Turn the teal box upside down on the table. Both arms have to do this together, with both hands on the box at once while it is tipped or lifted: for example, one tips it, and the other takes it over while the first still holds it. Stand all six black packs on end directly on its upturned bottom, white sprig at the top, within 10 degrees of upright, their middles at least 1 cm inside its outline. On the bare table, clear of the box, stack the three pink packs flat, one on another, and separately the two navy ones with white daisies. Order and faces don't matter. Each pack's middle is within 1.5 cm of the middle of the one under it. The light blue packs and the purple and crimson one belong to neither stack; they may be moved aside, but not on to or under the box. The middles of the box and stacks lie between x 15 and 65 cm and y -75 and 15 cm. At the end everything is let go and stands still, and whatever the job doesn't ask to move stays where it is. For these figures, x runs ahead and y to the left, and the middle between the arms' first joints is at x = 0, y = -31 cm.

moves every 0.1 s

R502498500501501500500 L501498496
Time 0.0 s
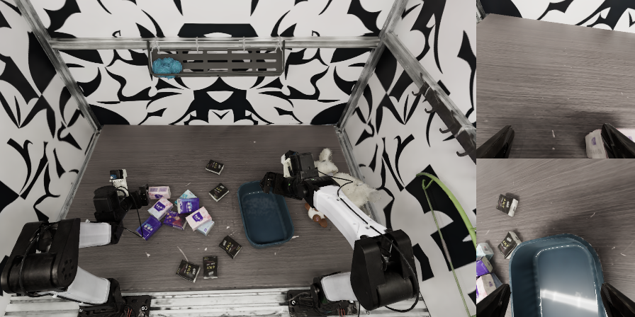C552 R536691365460578548590543504088 L412705373501547588599488505087

R504496500502501500500 L502497492
R507493499505502499500 L512490485498500500500
R510489498507503499500 L520482479497499499500
R512486498509504499500 L530477481497499499500
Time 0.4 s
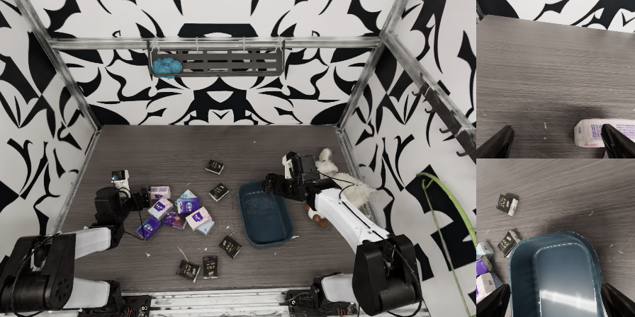C552 R537690364461578549590543504088 L415702370502548588599488504087

R512484500510504499500 L532481483495497499500
R511485500510504499500 L531489485492496499500
R509489501508503499500 L521491491492494499500
R509489501509504499500 L520488493494493499500
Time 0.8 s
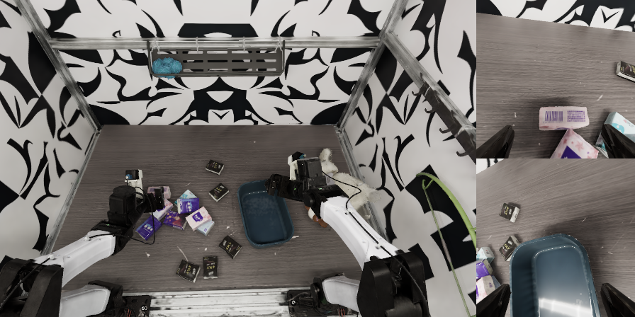C552 R540686363463574557591542504088 L430696365506552585599487501087

R509488501509504499500 L524488492495493499500
R510487500510504499500 L530487489496494499500
R509487502509503500500 L522487492497494499500
R509487502509504500500 L520487492498493499491
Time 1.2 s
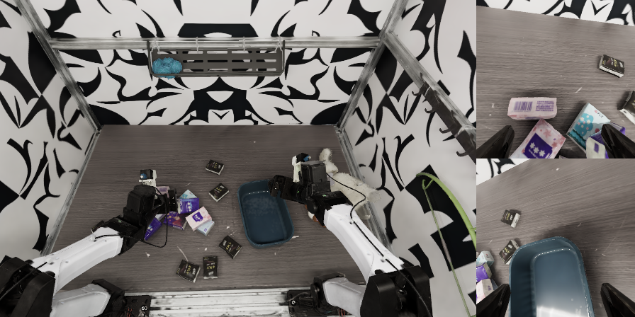C552 R543684362465570562591541504088 L441694361506556582599487502085

R509488501509504499500 L523488492497492499491
R510486500510504499500 L531488490497493499494
R508488502509504499500 L522491494498494499500
R509487502509504499500 L518495493497493500492
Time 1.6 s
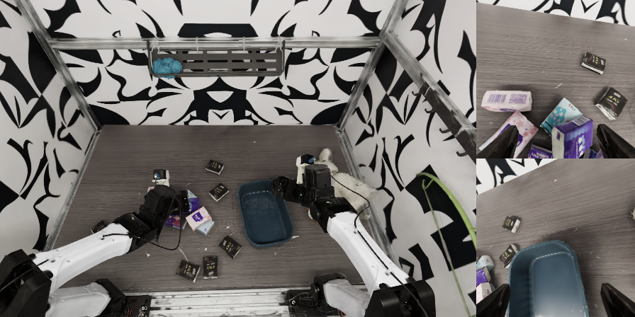C552 R545682361468566567591541504088 L452691359507558581599485502078

R510487502510504499500 L521497491496492500492
R511487500510505500500 L528495491496493500500
R512484500512505499500 L533494490496494499492
R512483501512505499500 L530496489496493500492
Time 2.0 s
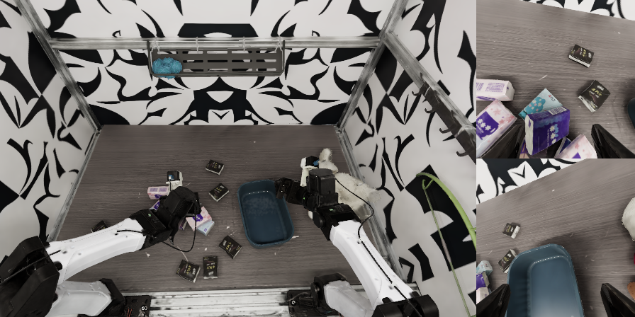C552 R548679360471561574592540503088 L464691355505562578599485505065

R510485501511505499500 L524497490496493500500
R511484501512506499500 L525498489496493500492
R512484501513506499500 L527499489495493500492
R510486501511505499500 L521499492496494501500
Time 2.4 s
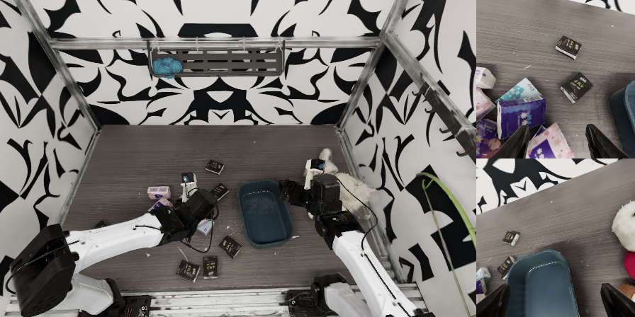C552 R551677358475554580592538503088 L476691352505566575598484508056

R512483502512506499500 L523500490496495501492
R513482501513506499500 L524500489495494501492
R514482499515507499500 L530501488494494501489
R515481499515507499500 L532502487494495501493
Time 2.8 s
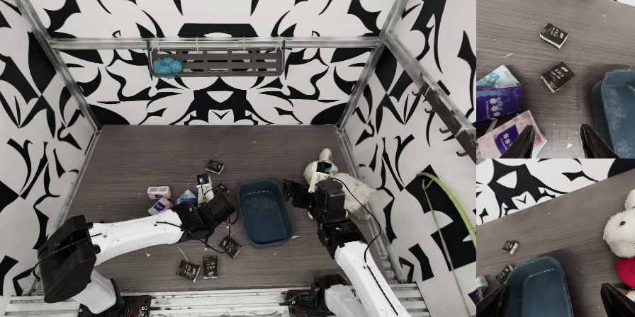C552 R554674357479546586593538502088 L488691349505571571598483511044

R514480500516507499500 L528503486494495501495
R515480500516507499500 L524505487493494502500
R515480499516507498500 L523506488493495502500
R515480499516507498500 L523507488493495502500
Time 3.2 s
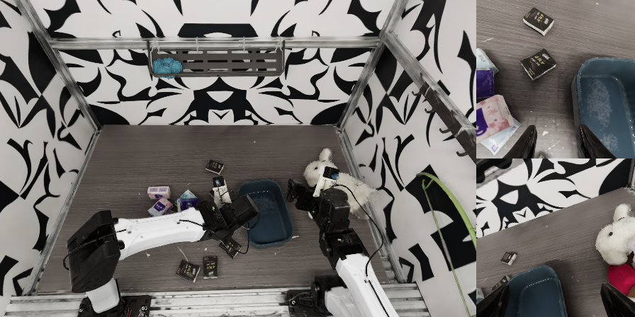C552 R558671356485535592593537501088 L499692346504574567597482515041

R514480499516507498500 L520509487493496502500
R513482499515507498500 L518510488493497502500
R511485500513506498500 L512509490493497502500
R510486500511505498500 L508508492494498502500
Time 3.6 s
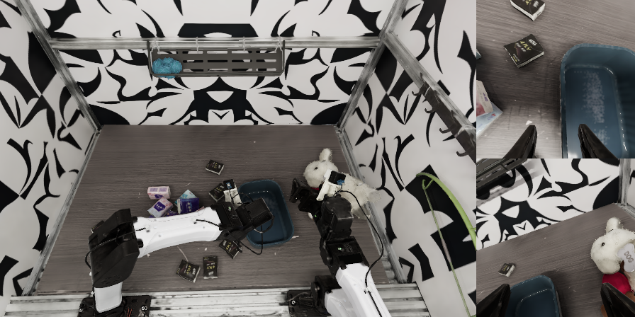C552 R561668355490525596593537500088 L507695344503578563597482518041

R509486500510504498500 L506508493495498503500
R508487500509503498500 L505508494496498503500
R506489500508503498500 L505508494496499503500
R505490500507502498500 L504507495497499503500
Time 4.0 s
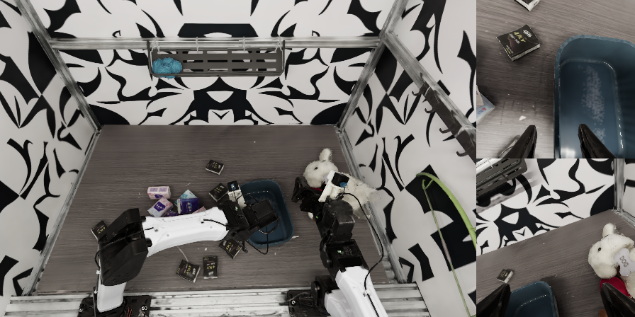C552 R562667355492521598593537499088 L509697343503580560597482519041

R504493499507502497500 L502507497497499502500
R504494499507502497500 L502508498497499502500
R504496499507502498500 L500509499498499502500
R504494500506502498500 L500506499
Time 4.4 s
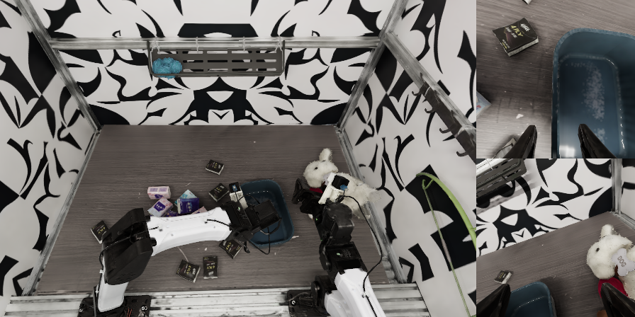C552 R563668354494519598593536499088 L510698342502581559596483520041

R503491500506502498500 L499504499
R502489500506502498500 L499502500
R502490500505501498500
R502492500504501498500
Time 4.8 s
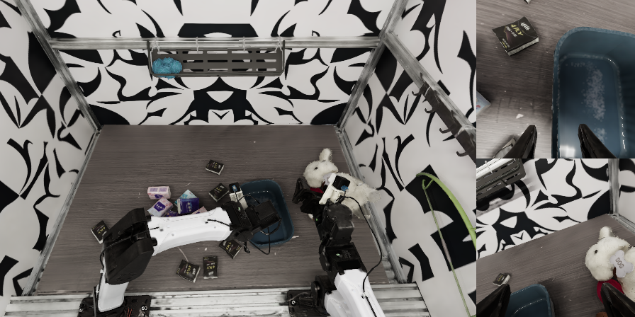C552 R564668354495517598593536498088 L510699342502581558596483520041

R501493500504500498500
R501494500504500499500
R501496500
R500497500
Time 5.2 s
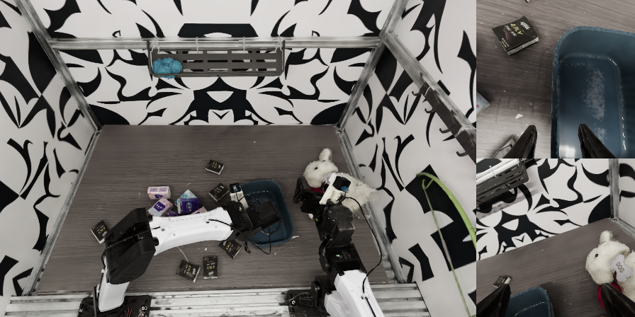C552 R564666354495514599594535500088 L511699342502581558596483521041

hold
hold
hold
hold
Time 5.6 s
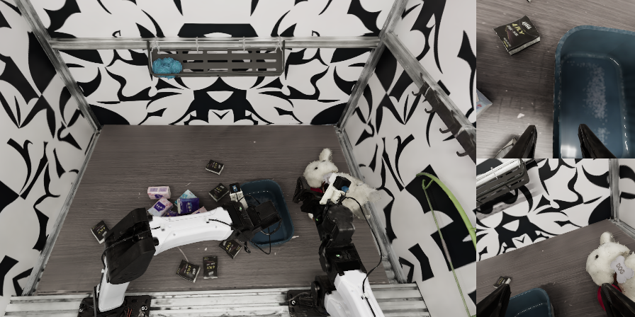C552 R564666355495513599594535500088 L510699342501582558597484521041

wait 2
L504503504500501500500
L507507507500502500500
L509513512
L510518516500504500500
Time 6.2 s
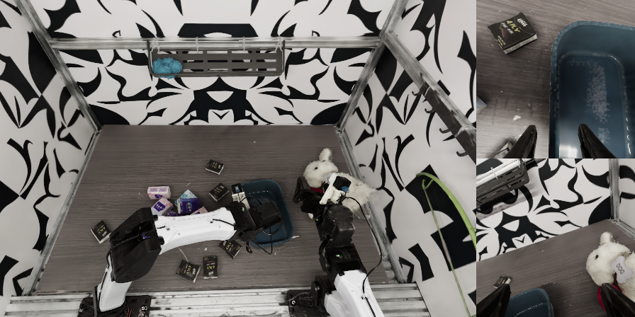C552 R564666354495513599594535500088 L512702343500582558597486520041

L507520518501504499490
L504519520501503498490
L500516515501502498492
L496517509
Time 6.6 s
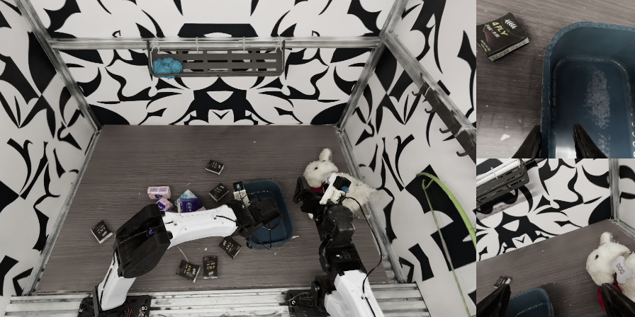C552 R564666354495513599594535500088 L513707348502581558597484519029

L496514505500502500470
L497510503499502500472
L499506503500502499490
L499505503500502499495
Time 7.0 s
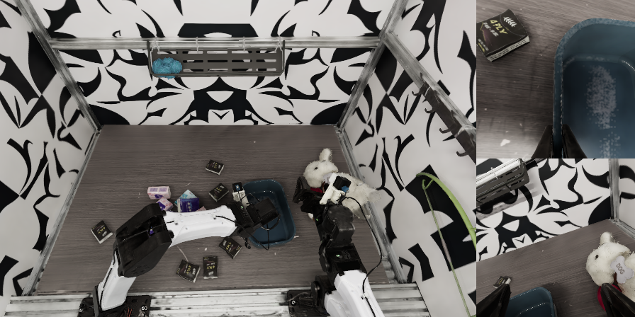C552 R564666354495513599594535500088 L512708348502581558597485518006

L499505502500501499495
L498505502499501499495
L496499501
L493493499499500499495
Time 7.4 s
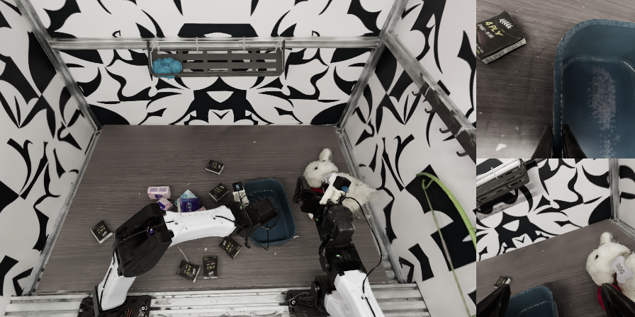C552 R564666354495513599594535500088 L513709349504580559597483517006

L496482508499498496495
L499471518499495492495
L500470518500495493495
L506466527502493489495
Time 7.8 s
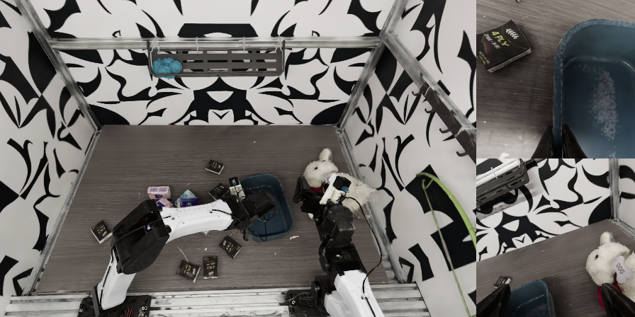C552 R564666354495513599594535500088 L510707353504582558596481521006

L513465533503493485495
L517464539504492482495
R498499503 L516467545505490480495
R496497505500499500500 L517473547506490479495
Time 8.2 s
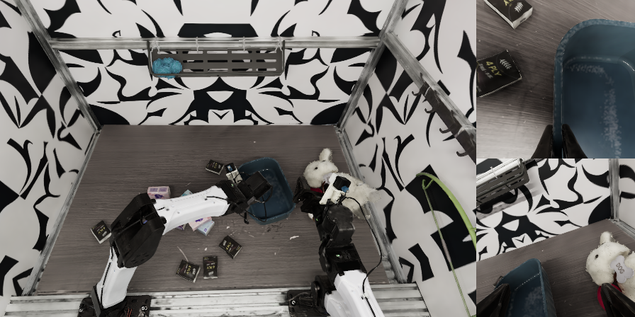C552 R564666355495514599594535500088 L511700365509580560591469528006

R496497507 L517478540506492481495
R492493512502496501500 L519477541507492479495
R489487516504495502500 L521473544508492477495
R489484515506495502500 L521471539508494479495
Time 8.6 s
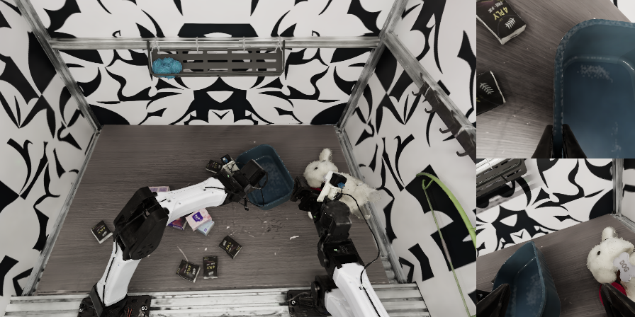C552 R563669358494518598594535500088 L512700376514576563583457534006

R485482520507492503500 L520469543510494477495
R480481525509490503500 L520469545511494475495
R483481521508491503500 L520471535510495479495
R482483522509490504500 L520470538510495478495
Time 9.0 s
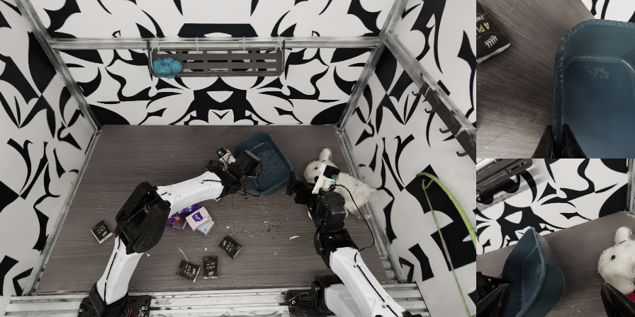C552 R559670364487518597593536506088 L513698386520571567575444536006

R480483522511489504500 L521467540512495476495
R478484528512488505500 L522465546513496473495
R478489531510487505500 L519464549515496472495
R478487530511487505500 L519463548515496471495
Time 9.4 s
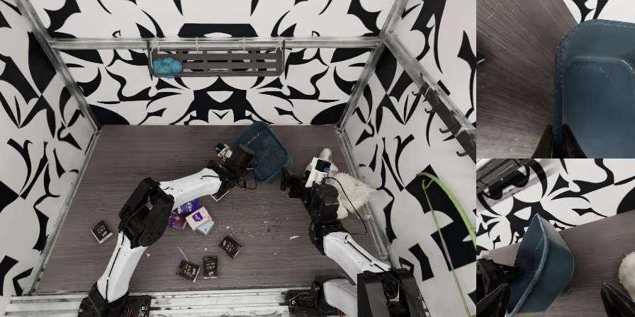C552 R553674372476517596590540516088 L514698397528563573563431536006

R477481529514486505500 L520461545516497471495
R478481529514487505500 L521460542517499471495
R480485527513487505500 L521459538518500473495
R485484519511490504500 L519459530516500476495
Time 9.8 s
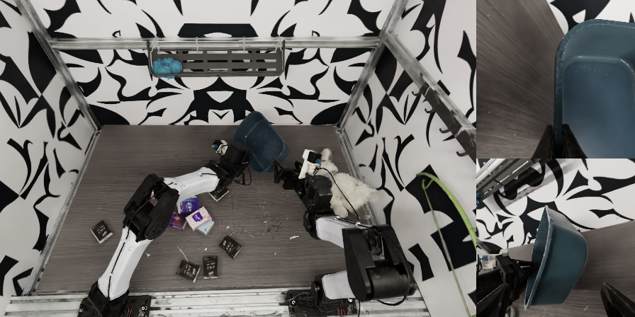C552 R547675381465511593587542527088 L515699407534552578550420532006

R487485515510492503500 L518458528516500478495
R489486512509493503500 L518457526515500479495
R490491513507494503500 L517458525515501479495
R492495510505495502500 L514459521513501482495
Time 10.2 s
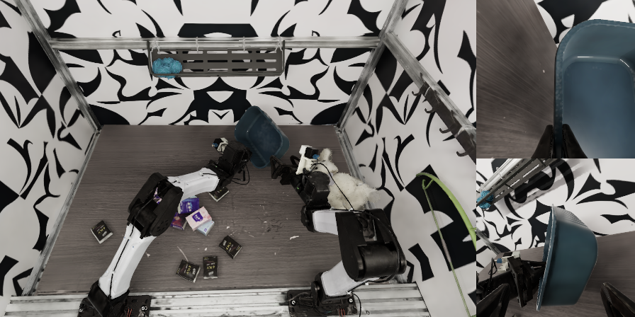C552 R544674385459505591583543535088 L517698412540542582540412526006

R495495507505496502500 L511463517512501484495
R496495505504497501500 L510465514512501485495
R498497506504497501500 L510468513512501486495
R499499506503497501500 L509472512511501487495
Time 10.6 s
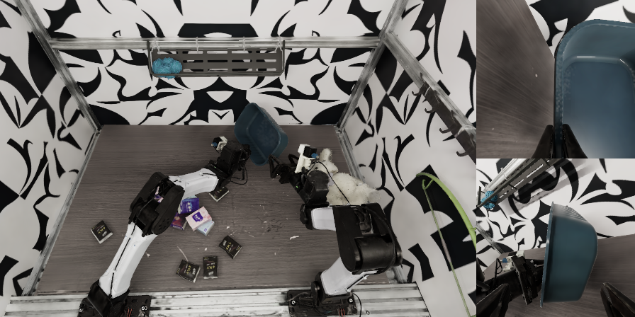C552 R543674387456503590582543538088 L517697415542536583534409522006

R499500506503498501500 L507476511510500488495
R499499504502498501500 L507476509508500489495
R498497503503498501500 L507474507508500490495
R499496503503499501500 L507473506507501491495
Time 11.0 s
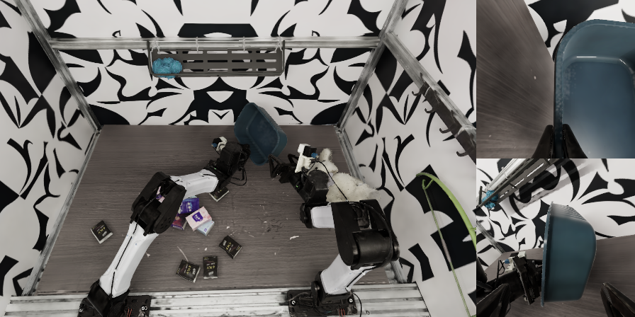C552 R543675388455502589581543540088 L517698417543532584531407520006

R499497502 L507472505507501491495
R500498502 L506474505507501492495
R500498502 L506474505507500492495
R500498502 L505476505506500493495
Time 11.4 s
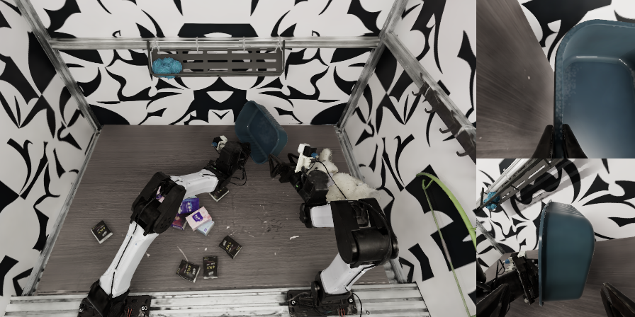C552 R542675388455501589581543540088 L517696417544529585528406517006

R500498501 L504480504505500495495
L504485503504500496495
L503488502502500498495
L502493501
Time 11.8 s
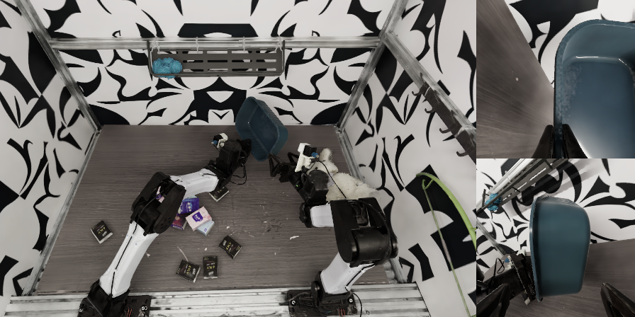C552 R542674388455500589581543541088 L518692418545524586525404514006

L501498500
hold
L500502499
L500502499
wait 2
L500502499
hold
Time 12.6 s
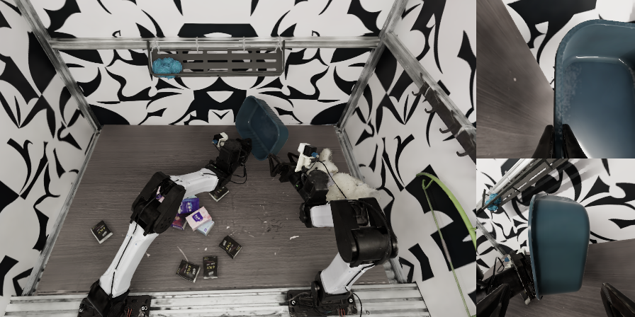C552 R542674388455500589581543541088 L518691418545524586524404514006

hold
hold
hold
hold
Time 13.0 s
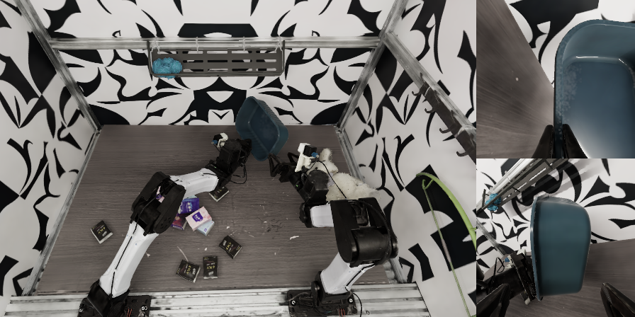C552 R542674388455500589581543541088 L518692418545525586525404515006

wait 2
R501498502501499501500 L500498500
R502495504503499501500
R502500506503499501500 L501498500
R501504506503499501500
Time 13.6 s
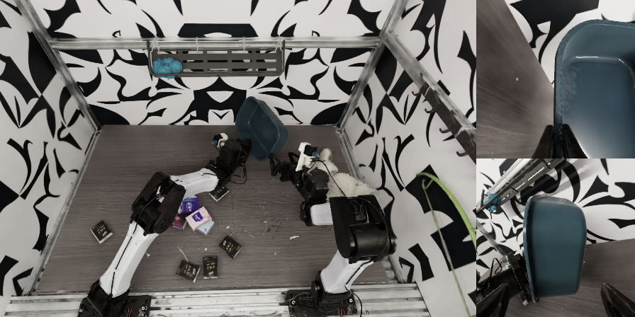C552 R543675389454500589580543541088 L518692418545525586525404515006

R500504505503499501500
R499500504503499501500
R498493504504499500500
R497490504505500500500
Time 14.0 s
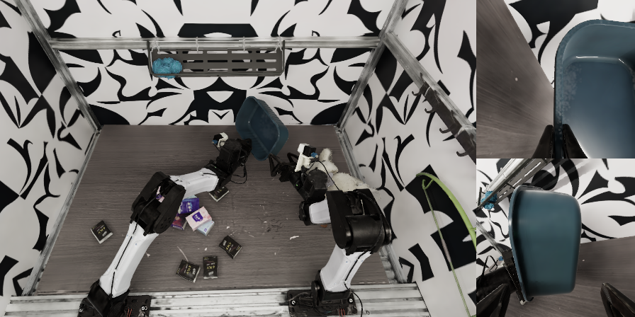C552 R543678391454500589580544541088 L518691418545525586525404514006

R496492506504500500500
R495496508
R493497515
R490497518
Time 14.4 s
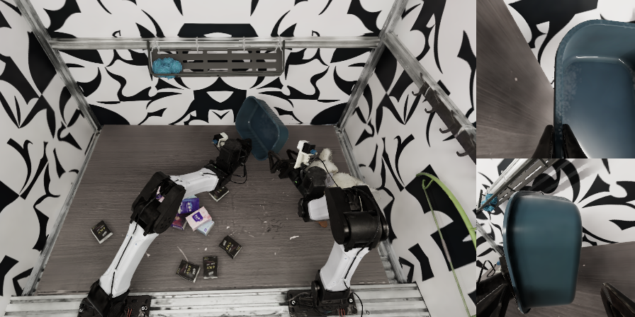C552 R542676395453498588580543543088 L518691418545525586525404514006

R489497518
R490499515
R492501512
R493503511
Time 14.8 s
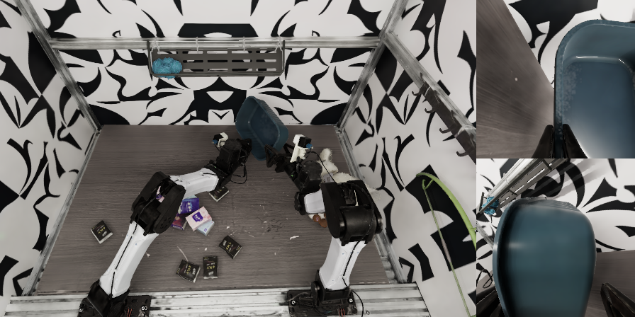C552 R540675400453495588579542545088 L518691418545525586525404514006

R493504509
R494505509
R495505507
R494503506
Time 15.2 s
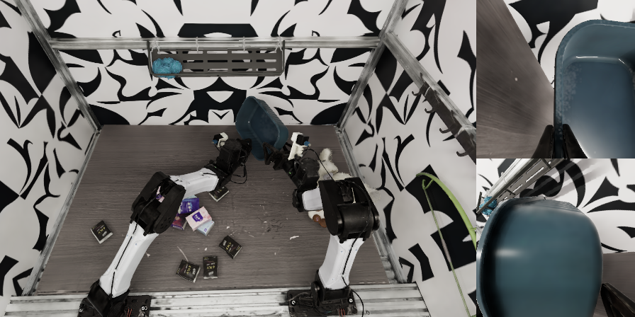C552 R538675402453496588579542544088 L518691418545525586525404514006

R494501506
R494501504498501500460
R496502503498501500460
R497504501498501500460
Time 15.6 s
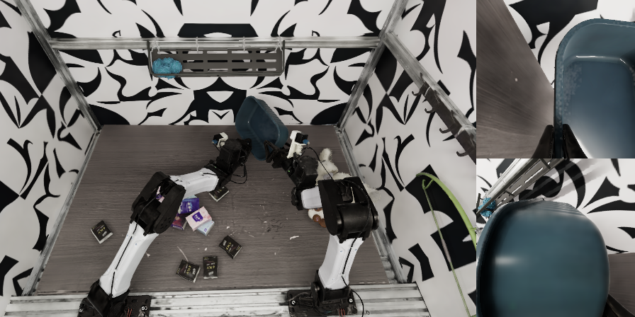C552 R538674403453496588579543544066 L518691418545525586525404514006

R497504500499500499460
R497504500499500499460
R497504500499501499460
R497504500
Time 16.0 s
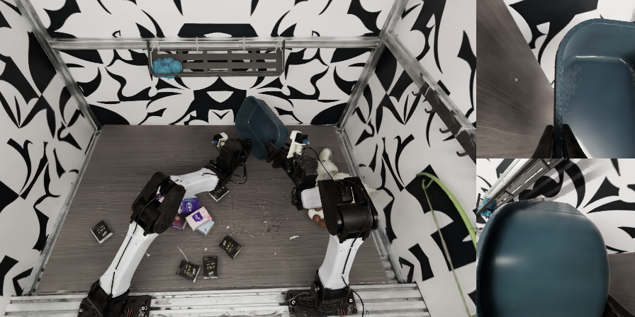C552 R538674403453496588579543544066 L518691418545525586525404514006

R497504500
R498503500
R498503500
R498503500
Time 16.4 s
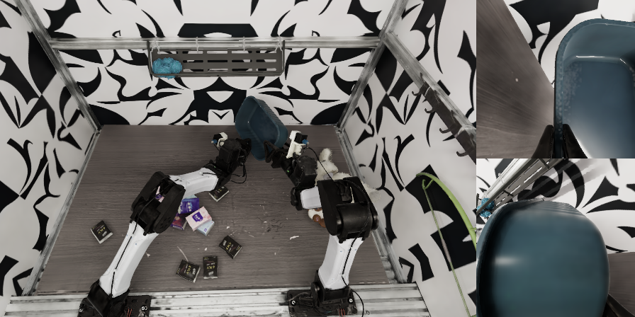C552 R537674403454496589579543543066 L518692419545525586525404515006

R499503500
R499503500
R499503500
R499502500
R499502500
R499502500
R499502500
R500502500
R500502499
R500502499
R500502499
R500502500 L499499500501500499525
R500502500 L499499500501500499525
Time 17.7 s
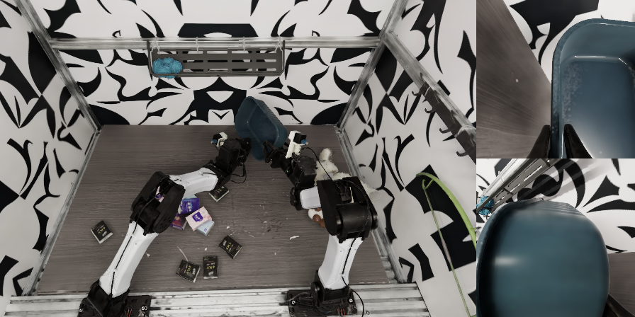C552 R537675403454497589580542543066 L518692419545525586525404515012

L500500500501500499518
R503495500
R503495500
R503495500
R503496500 L496497494
R503496500 L493493488
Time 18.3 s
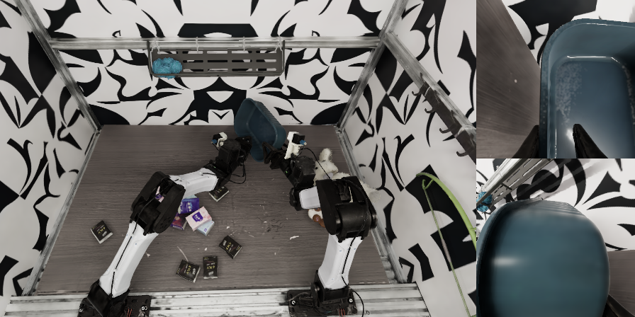C552 R536677403454499589580542542065 L517692418545523586524404513030

R502496499 L486489476499500500506
R501493499 L482481467499500501506
R501491499503500502490 L485479469
R501490499511500485490 L485483467
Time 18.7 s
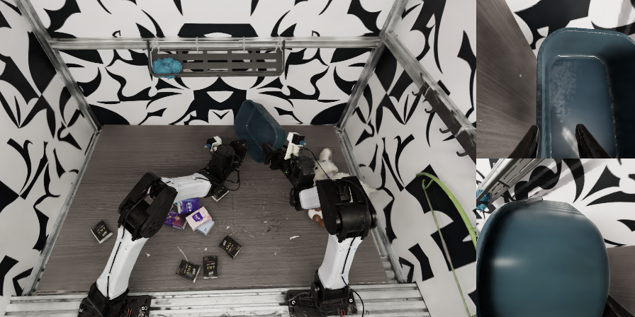C552 R536678403454500589580543542065 L512688411545523586524404514035

R500491499519501468490 L483491465499501501500
R501491500522502462490 L481502465496500503500
R501491500525502455490 L479506465494500507505
R501491500527502450490 L478506463493500509505
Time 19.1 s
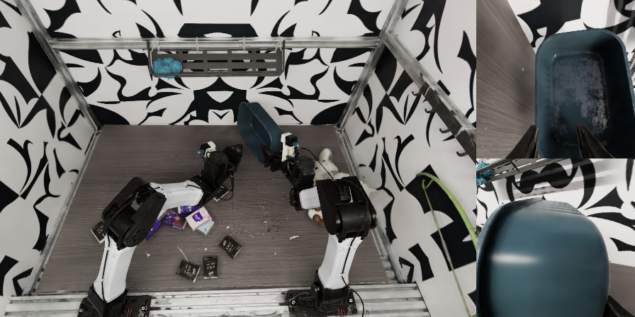C552 R536678403454501589589506546065 L507684400545523586524404513039

R501491500527502451490 L477508463492500511500
R501491500528502449490 L475511461490499515500
R501491500529502448490 L473518460487499519500
R501491500528502450490 L471525460485499521500
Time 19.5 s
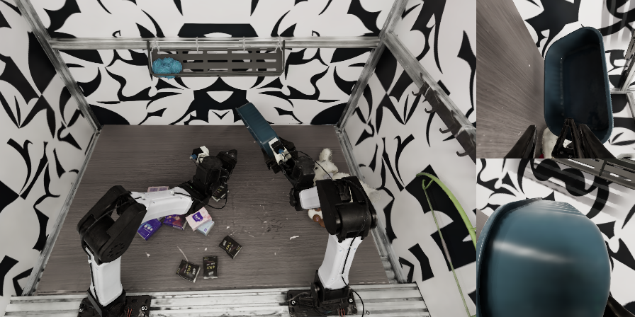C552 R536677403454501589579455541065 L501679389543528586529406516040

R501491500529502447490 L469529458483499524509
R501491500531502443490 L466534456482499526509
R501491500528502450490 L469536460482500525505
R501491500529502446490 L467538458481499527511
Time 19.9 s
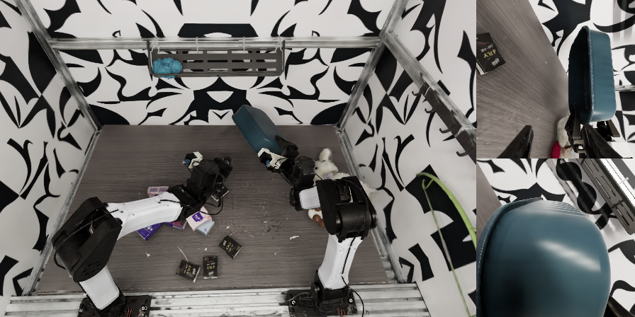C552 R536677403455501589547415525065 L496679379538541583541412525051

R501491499532502442490 L464540456480499529510
R501490500527502451490 L467539461482499526505
R500502502515501465490 L464539458481499528511
R498514503504500478490 L461541456480499530511
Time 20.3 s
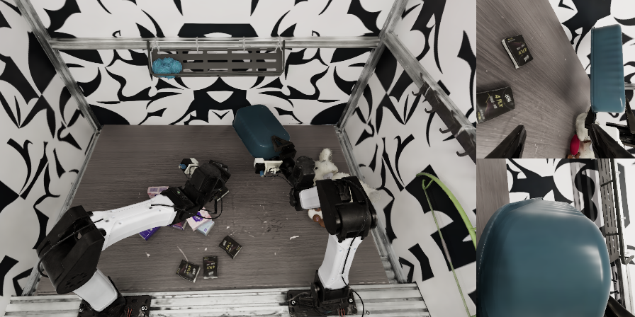C552 R536677403455501589507400505065 L491682370529555578553423535066

R496527506492500483490 L459541452478499533515
R495538508484500485490 L458537452478499533510
R494539510480500486490 L458532454479498533512
R492534510479500486490 L457528456480497532508
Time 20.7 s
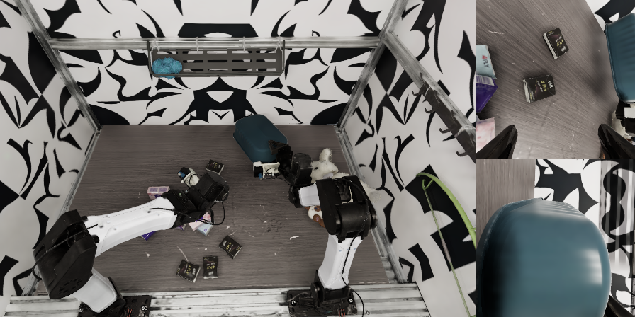C552 R536686405456517588495401516065 L486689361517570569567441544081

R492522510483500489490 L457527457480497532506
R492511509487500492490 L456528458479497533500
R495507507492500494490 L457530460479496534500
R496506505495500495490 L457533461478497535500
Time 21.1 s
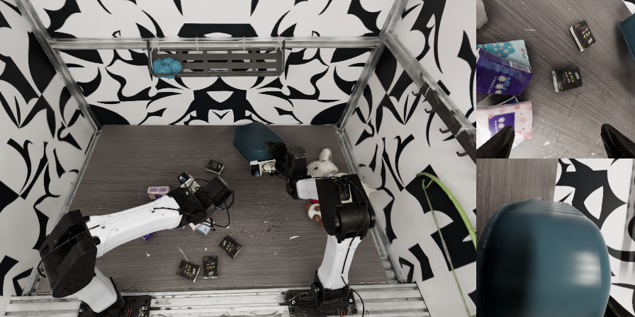C552 R534692407459534585487406532065 L481693351500582558577463552086

R497507503496500496514 L459534464479497534500
R496508502497499496510 L461531468481497532500
R497512499494499495521 L468526476485497527500
R498521495490499493512 L474521482488498523500
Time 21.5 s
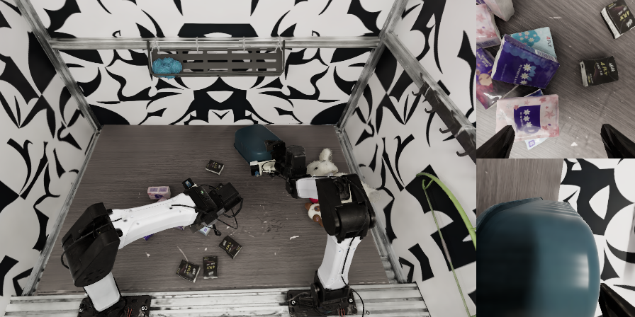C552 R534693407460537584485407534080 L479699347486587548581482556086

R499527492484499491507 L476514485491498518500
R500527490481499490500 L476509486492499516500
R499513495484499492500 L474506486493499515500
R499500498488499494500 L475506486493499514500
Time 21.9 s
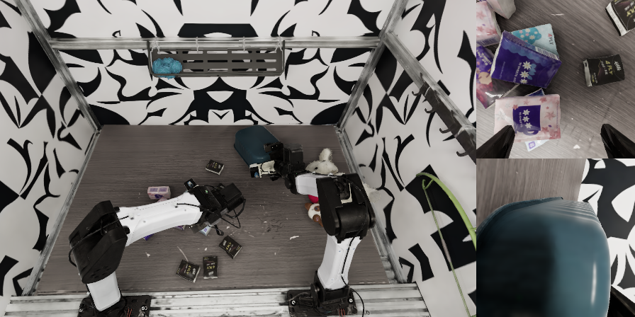C552 R535699406463551578479414547087 L479701347483587546581486557086

R500499495492499495500 L475507486493499514500
R501501490495498496500 L476507486493499514500
R502505485497498497500 L477506487493500513500
R504507484 L480505488494500511500
